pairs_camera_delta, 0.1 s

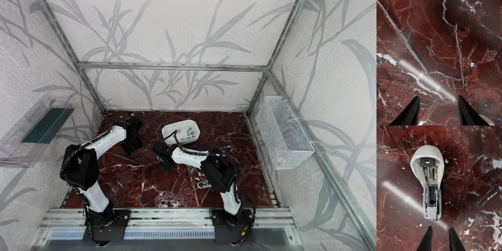R -114 238 906, -16 45 88, 77 -50 40, 20. L -317 150 907, -14 55 82, 76 -47 45, 50. Camera 901, 3 -63 -78

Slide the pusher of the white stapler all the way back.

R: position x=-10 y=-8 z=+1 rotation rx=+0.5 ry=-1.7 rz=+2.1 grip=-1 | L: position x=+0 y=+0 z=-1 rotation rx=+0.5 ry=+0.5 rz=+0.4 grip=+1
